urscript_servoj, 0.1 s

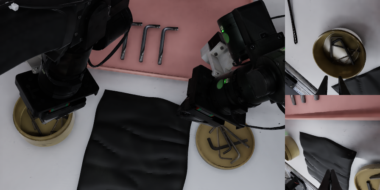R joints 24 98 56 -28 -26 40, 291 -87 49, 8 55 -83, -15 -82 -56, 0. L joints -36 119 95 -82 -8 -70, 276 127 71, -14 28 -95, 51 -80 -31, 16. Camera 3 1 701, 44 -3 -90, -1 -100 3
servoj([0.4272, 1.7095, 0.9819, -0.4872, -0.4600, 0.6925]) # right
rq_move(255) # right
servoj([-0.6328, 2.0712, 1.6542, -1.4293, -0.1408, -1.2206]) # left
rq_move(210) # left

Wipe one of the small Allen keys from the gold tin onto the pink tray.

servoj([0.4254, 1.7141, 0.9757, -0.4813, -0.4581, 0.6870]) # right
servoj([-0.6223, 2.0672, 1.6336, -1.4076, -0.1465, -1.2095]) # left
rq_move(211) # left
